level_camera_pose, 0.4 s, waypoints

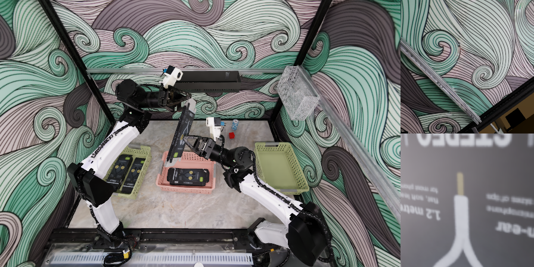R -54 442 358, -88 -44 20, -21 73 65, 93. L -33 348 443, 97 -16 -20, -25 -80 -54, 58. Camera 883, 0 76 65, 100 1 0
R487610340412456520479573565093 L492587361597484480475420446058

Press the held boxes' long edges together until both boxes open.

R484606340411467532495576564094 L492587361597484480475419446051
